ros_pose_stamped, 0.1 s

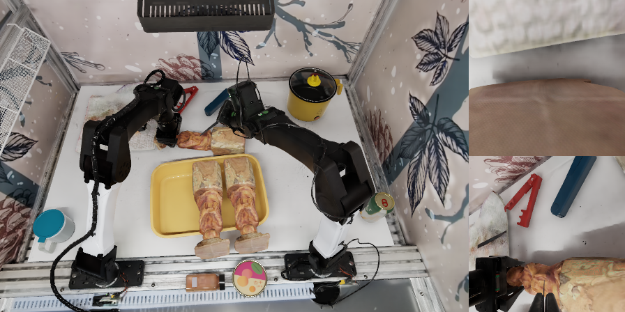R 433 -43 171, 63 41 -66, -12 -79 -60, 1. L 448 145 31, 8 -1 -100, 99 -13 8, 53. Camera -129 -45 883, 50 -3 -86, -4 -100 1
right_pose: {position: {x: 0.4326, y: -0.0426, z: 0.1708}, orientation: {x: -0.898, y: 0.159, z: -0.300, w: 0.281}}
right_gripper: {position: 0.0012}
left_pose: {position: {x: 0.4483, y: 0.1452, z: 0.0308}, orientation: {x: 0.752, y: 0.658, z: 0.027, w: 0.029}}
left_gripper: {position: 0.0529}

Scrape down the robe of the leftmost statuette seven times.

right_pose: {position: {x: 0.4210, y: -0.0753, z: 0.1694}, orientation: {x: -0.907, y: 0.151, z: -0.287, w: 0.268}}
right_gripper: {position: 0.0000}
left_pose: {position: {x: 0.4485, y: 0.1452, z: 0.0308}, orientation: {x: 0.752, y: 0.658, z: 0.028, w: 0.029}}
left_gripper: {position: 0.0119}
